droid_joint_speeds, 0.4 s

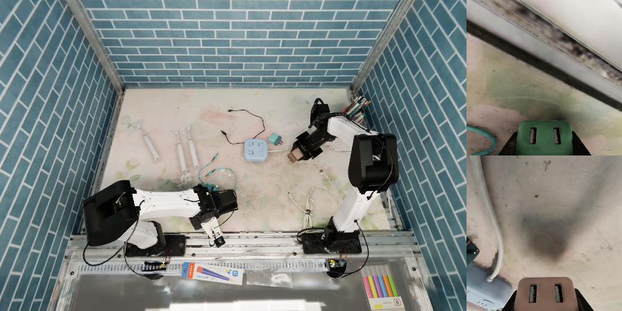R joints 3 108 71 -50 -21 55, 340 -224 48, 3 36 -93, -78 -57 -24, 41. L joints -68 81 37 -47 -10 80, 97 141 21, 16 9 -98, -52 86 0, 41. Camera -157 50 930, 49 -2 -87, -2 -100 1

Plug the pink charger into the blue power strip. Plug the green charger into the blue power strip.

[-0.05, 0.03, 0.04, 0.03, -0.27, -0.68, 1.00, 0.00, 0.00, 0.00, 0.00, 0.00, 0.00, 1.00]
